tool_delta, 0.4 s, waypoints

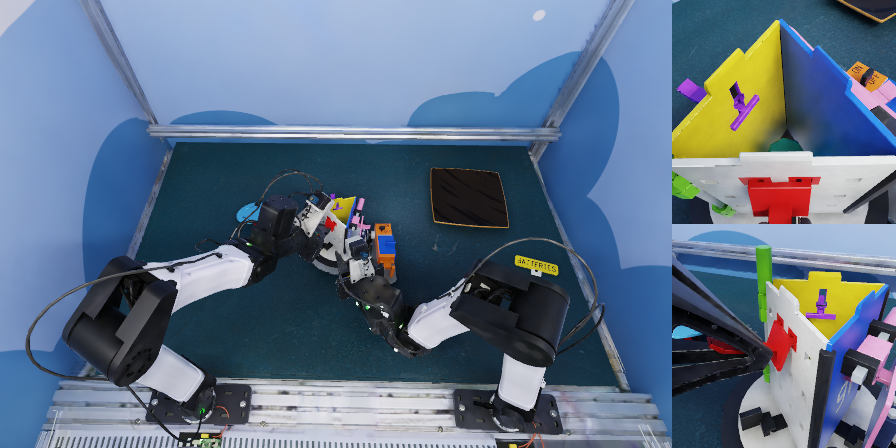R 19 728 419, -38 17 91, 92 1 38, 30. L -31 717 478, 57 55 61, 71 4 -70, 9. Camera 847, 0 82 57, 100 0 0

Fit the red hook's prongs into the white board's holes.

R500499500500500500501 L498500505501517499491
